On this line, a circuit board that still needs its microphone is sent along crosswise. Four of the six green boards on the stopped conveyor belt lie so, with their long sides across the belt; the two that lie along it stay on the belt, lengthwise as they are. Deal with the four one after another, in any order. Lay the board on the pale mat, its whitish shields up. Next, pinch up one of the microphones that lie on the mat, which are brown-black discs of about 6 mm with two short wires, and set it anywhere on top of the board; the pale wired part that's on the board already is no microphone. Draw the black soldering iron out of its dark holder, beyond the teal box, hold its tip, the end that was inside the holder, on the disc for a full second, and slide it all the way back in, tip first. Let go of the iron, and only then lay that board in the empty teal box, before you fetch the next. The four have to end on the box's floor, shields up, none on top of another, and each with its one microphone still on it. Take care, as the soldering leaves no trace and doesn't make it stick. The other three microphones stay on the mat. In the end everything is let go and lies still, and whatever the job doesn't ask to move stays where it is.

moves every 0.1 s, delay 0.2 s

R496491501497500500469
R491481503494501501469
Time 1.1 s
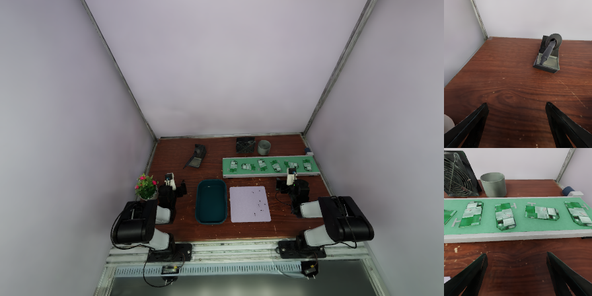C550 R585713365503549587600499497086 L424711362489541591599500512087

R477469510488501501484
R463465515483502502500
R458486511478504502500
R463508502475506501500
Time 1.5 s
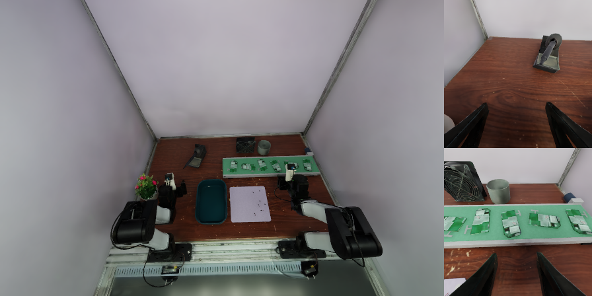C550 R577701371500551586600500501056 L424711362489541591599500512087

R472523496474508499500
R473523498476508499500
R470512504481507499500
R469505507485506500500
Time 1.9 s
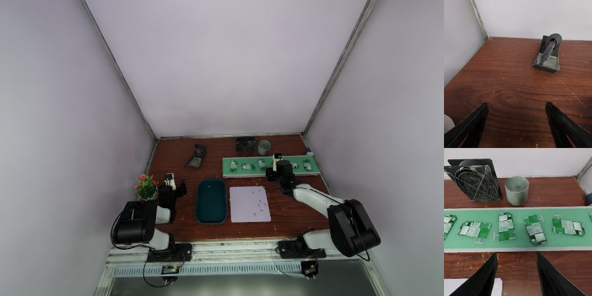C550 R563702374500569572600501500056 L424711362489541591599500512087

R468504507485506500500
R467504507485506500500
R467504507485506499500
R467506506485505499500
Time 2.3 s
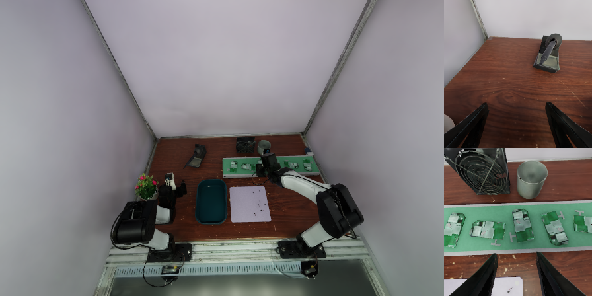C550 R550703378500578562600502498056 L424711362489541591599500512087

R467507505484505499500
R468508505484505499500
R467510504483504499500
R466512502483504499500
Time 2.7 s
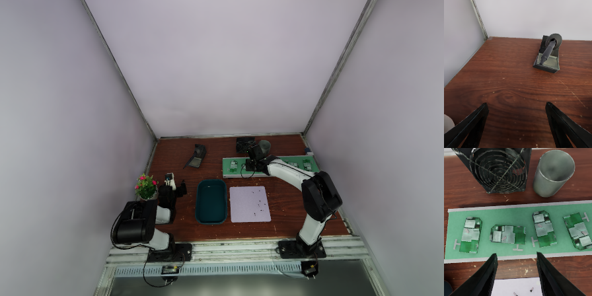C550 R537703384501585552600502495056 L424711362489541591599500512087

R466513501482503499500
R467515499482503499500
R472516497483503498500
R478516494484503498500
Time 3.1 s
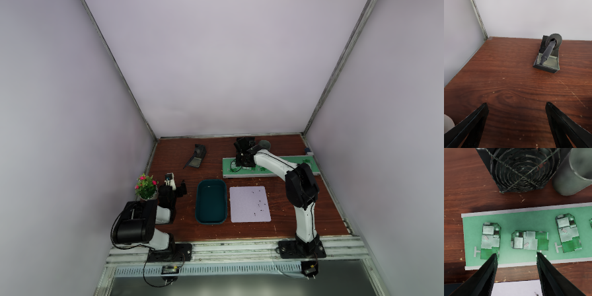C550 R524705389500591542600503493056 L424711362489541591599500512087

R483515491486502498500
R488513490487502498500
R491511490489501498500
R492510492491501498500
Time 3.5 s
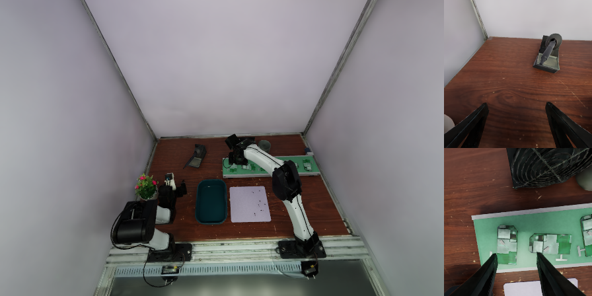C550 R516708391500595532600502492056 L424711362489541591599500512087

R493510491492501497500
R493510492492501497500
R493510492492501498500
R494511492493501498500
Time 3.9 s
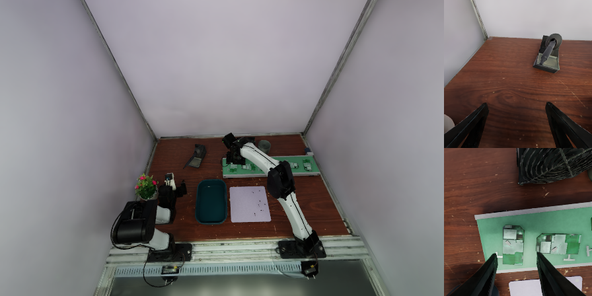C550 R513709392501596528600502491056 L424711362489541591599500512087

R497510491493501497500
R499509491494500497500
R500507491495500498500
R501507491495500498500
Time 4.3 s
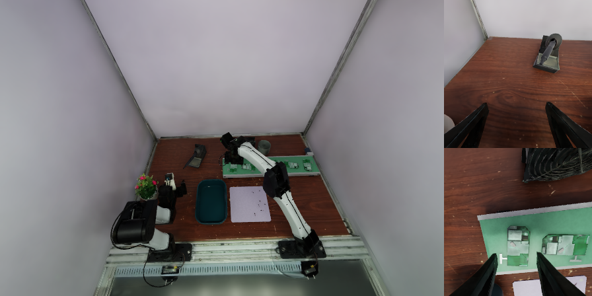C550 R511710392501597525600502490056 L424711362489541591599500512087

R501506492496500498500
R501506493497500498500
R501505494497500498500
R500505496
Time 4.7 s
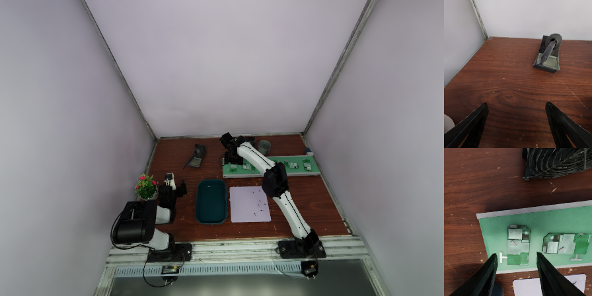C550 R511710391501597523600501490056 L424711362489541591599500512087

R500504497
hold
hold
R500498501
